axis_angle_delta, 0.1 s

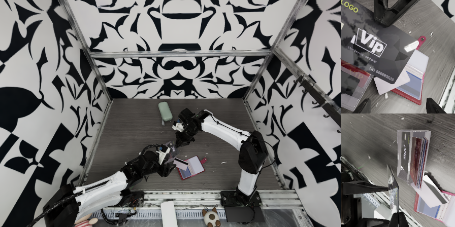R 240 24 153, -20 49 -85, 34 -78 -53, 1. L 160 65 106, 39 -74 -56, -66 -64 39, 63. Camera -122 64 896, 62 0 -78, 0 -100 0

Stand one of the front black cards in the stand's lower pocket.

right position: 0.9 0.7 0.1; rotation: -0.93 -0.30 -0.21 6.9; gripper: 0.0
left position: 0.4 0.1 -1.3; rotation: -0.23 0.56 0.79 15.7; gripper: 5.8
